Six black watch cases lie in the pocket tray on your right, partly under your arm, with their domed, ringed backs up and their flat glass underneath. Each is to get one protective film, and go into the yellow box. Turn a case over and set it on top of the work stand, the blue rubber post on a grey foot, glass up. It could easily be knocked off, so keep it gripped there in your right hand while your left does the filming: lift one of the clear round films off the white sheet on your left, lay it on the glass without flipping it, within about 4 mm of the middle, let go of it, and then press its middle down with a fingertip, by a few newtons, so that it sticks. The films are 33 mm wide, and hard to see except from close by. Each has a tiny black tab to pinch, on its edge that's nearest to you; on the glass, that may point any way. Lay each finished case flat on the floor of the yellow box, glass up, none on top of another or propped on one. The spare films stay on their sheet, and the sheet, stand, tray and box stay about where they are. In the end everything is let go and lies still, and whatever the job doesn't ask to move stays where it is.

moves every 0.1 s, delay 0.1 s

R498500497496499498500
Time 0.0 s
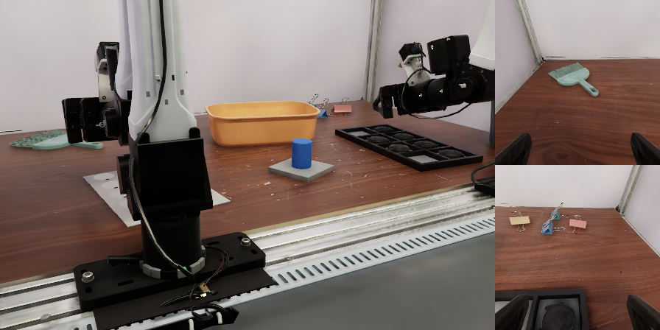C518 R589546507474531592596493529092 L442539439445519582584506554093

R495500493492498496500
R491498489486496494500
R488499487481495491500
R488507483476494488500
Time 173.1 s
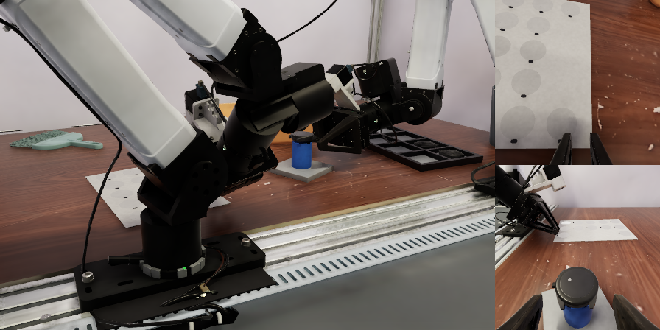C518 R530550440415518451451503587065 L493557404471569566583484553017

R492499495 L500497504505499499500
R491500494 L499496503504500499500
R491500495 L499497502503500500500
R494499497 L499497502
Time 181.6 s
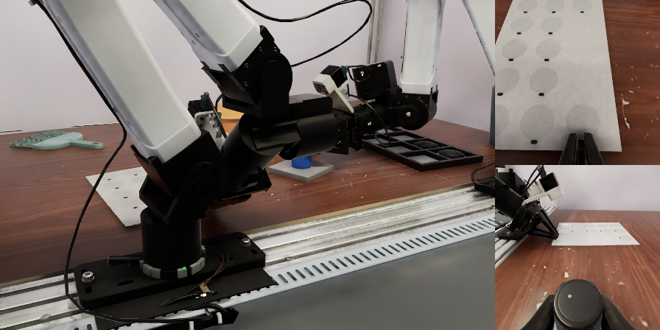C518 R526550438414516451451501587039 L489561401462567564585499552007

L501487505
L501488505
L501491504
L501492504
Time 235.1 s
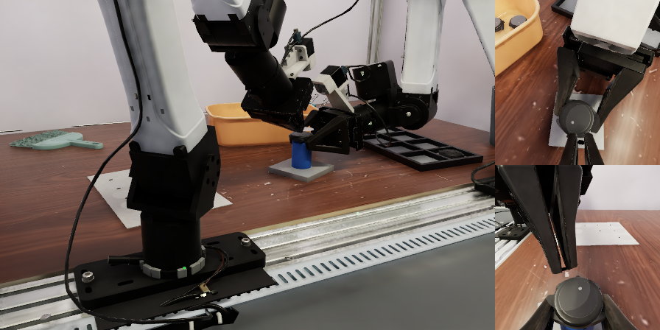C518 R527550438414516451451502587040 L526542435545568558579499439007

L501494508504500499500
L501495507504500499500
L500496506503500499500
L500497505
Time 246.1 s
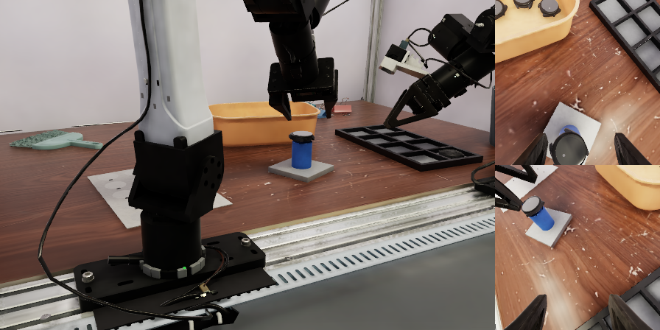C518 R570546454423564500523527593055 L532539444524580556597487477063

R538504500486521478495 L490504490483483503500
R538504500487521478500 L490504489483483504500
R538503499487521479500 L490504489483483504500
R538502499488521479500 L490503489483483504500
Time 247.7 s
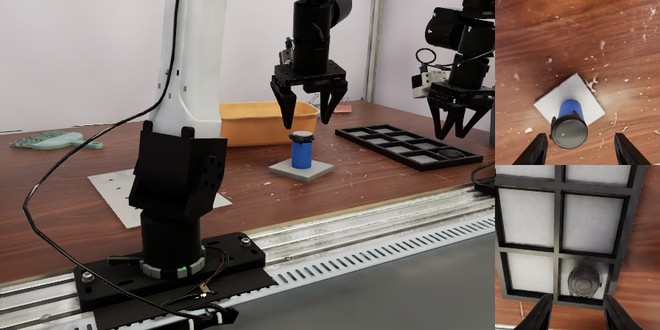C518 R601554457491599507590505543047 L530543442502597525597492524063

R504504500499506496500 L493509492493498504500
R503502499499503498500 L493509492493498504500
R503502497499502498500 L493509492493498504500
R503502497 L493509492493499504500
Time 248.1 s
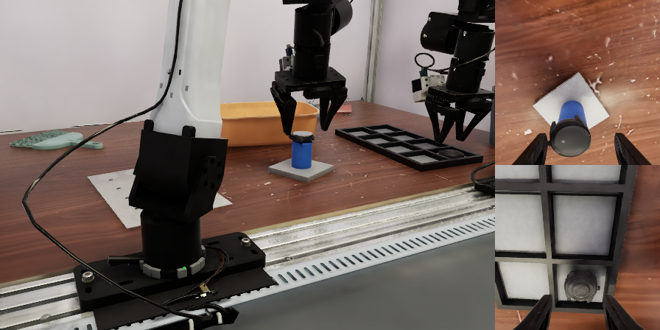C518 R601555458494600508592502538047 L530545442500597522597494524063

R503502497498501498500 L493509492493499504500
R503501497 L493508492493499504500
R502501497 L493505492494499504500
R502500497 L493503493494499503500
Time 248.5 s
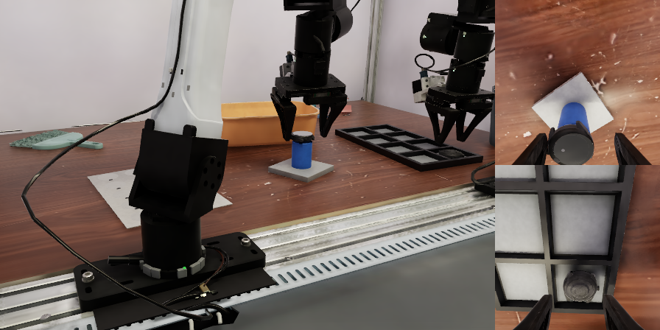C518 R601555458495600507593502537047 L530548441499598520597496524063

R502500497 L494501493495499503500
R501500498 L494500493495499503500
L494500493495499503500
L494499493495499503500
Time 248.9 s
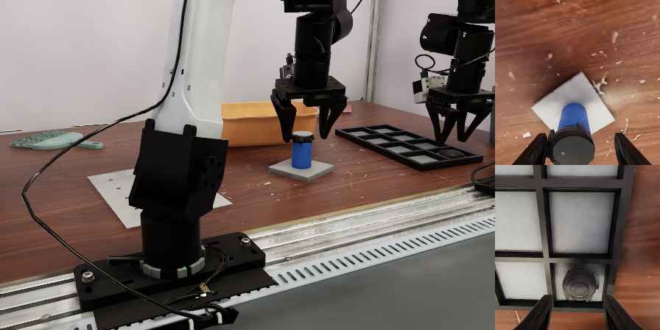C518 R602555458496600507593501537047 L530549441498598519597497524063

L494500493496499502500
L494501494497499502500
L496501496498499501500
L497500498
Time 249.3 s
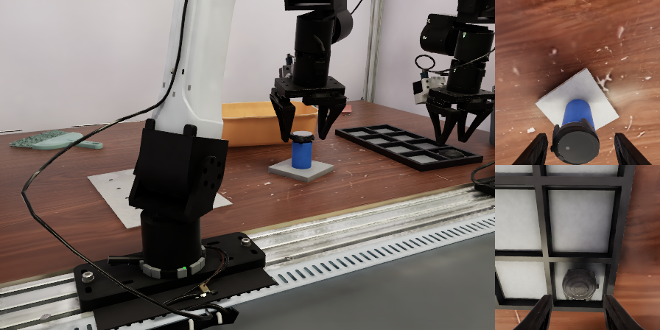C518 R602555457496600506593501537047 L529548440496599516597499525063

L498500499
hold
hold
hold
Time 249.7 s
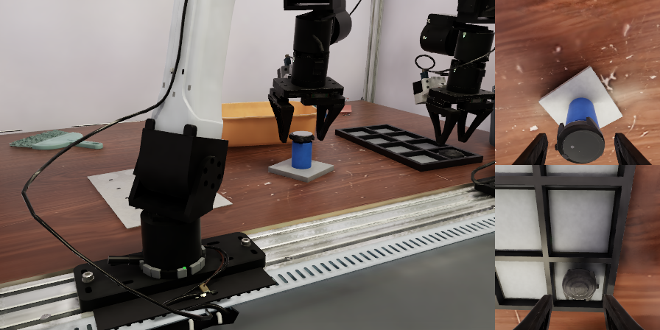C518 R602555457496600506593501537047 L528548440496599515597500525063

L500500500500500500494
L500500500500500500494
L500500501500500500488
L500500501500500500488
L500500501500500500488
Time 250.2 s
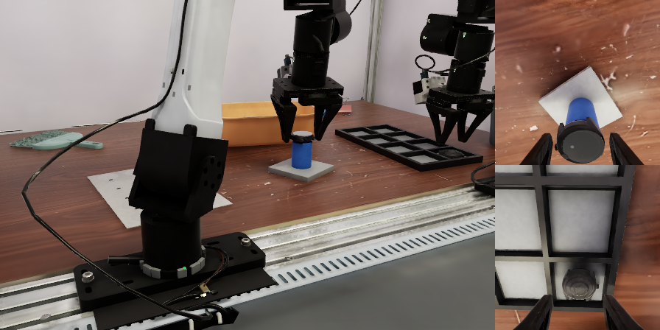C518 R602555457496600506593501537047 L528548440496599515597500525051

L501500500500500500488
L501500500500500500488
L501500500500500500488
L501500500500500500488
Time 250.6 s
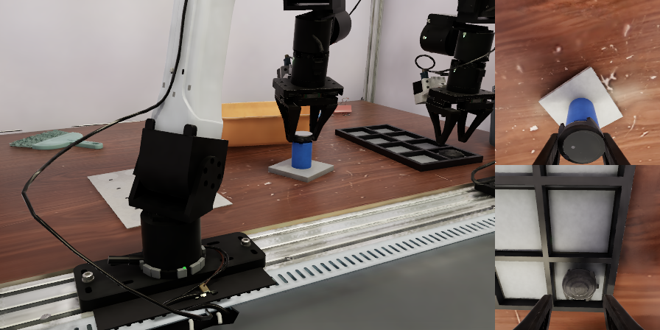C518 R602555457496600506593501537047 L528548440496599515597500526038

L501500500500500500494
L501500500500500500494
R500504500 L501492501502500499494
R500508500 L501484502505500497504
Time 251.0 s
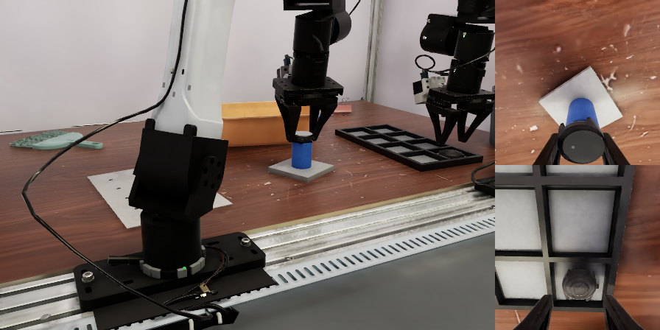C518 R602555457496600506593501537047 L528548440496599515597500526038

R500512499 L498472510508501495500
R501516498 L495460518512501493500
R501514498 L495462518511501494500
R500509499 L491472526509503496500
R499505500 L488485532506504499500
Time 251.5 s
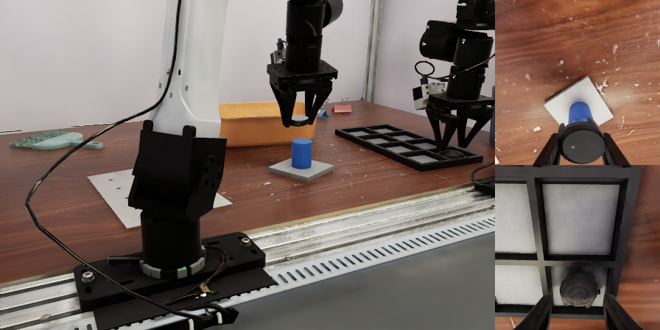C518 R602558457497600506593501537047 L527541444500598522596494527038

R500505499 L482493539504505500500
R500505498 L486499531503505501500
R501505498 L487502530502506501500
R501504498 L488501533502507501500
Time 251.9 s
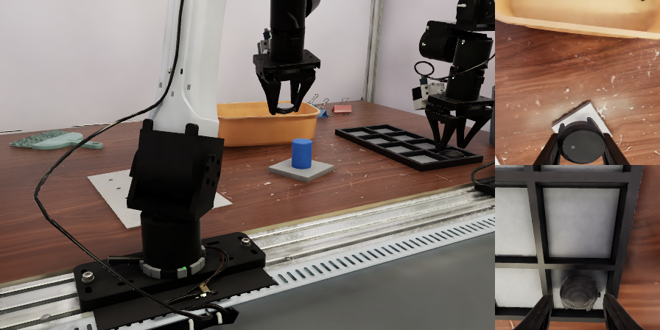C518 R602559457496600506593501537047 L521539454500597525596493527038

R500502499 L486499542503507501500
L486499533503506501500
L486500530502506501500
L487500532502507501500
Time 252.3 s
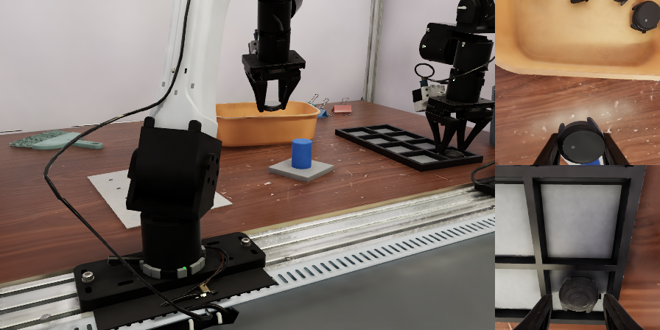C518 R602559457496600506593501537047 L516540465500596526597493525038

L485499541503506501500
L487501532502505502500
L486502529501506502500
L487501528501506502500
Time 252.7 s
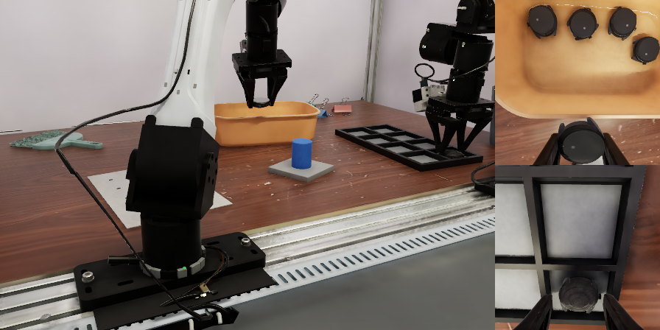C518 R602559457496600506593501537047 L511541476500596528597493523038

L487500531501506501500
L486501528501505501500
L490502517500505501500
L493502512500505501500
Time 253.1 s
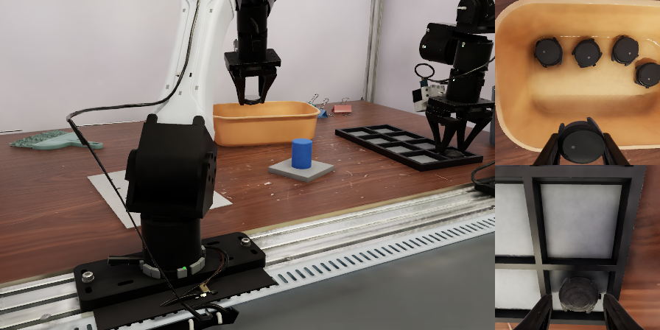C518 R602559457496600506593501537047 L507541485500595530598494520038

L496501511500504501500
L496500513501504501500
L495501512501503501500
L494502510500503501500
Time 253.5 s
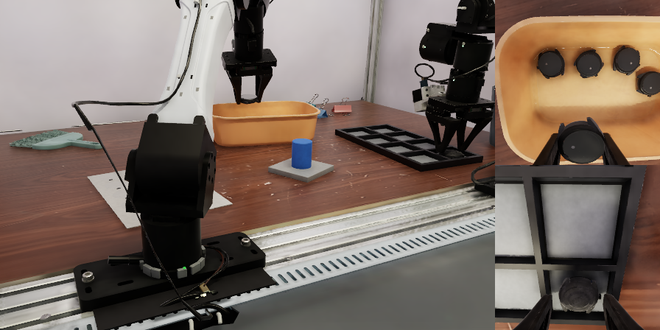C518 R602559457496600506593501537047 L505541489500595530598494518038

L495501510500503501500
L495501510501503500500
L495501509501503500500
L497501506
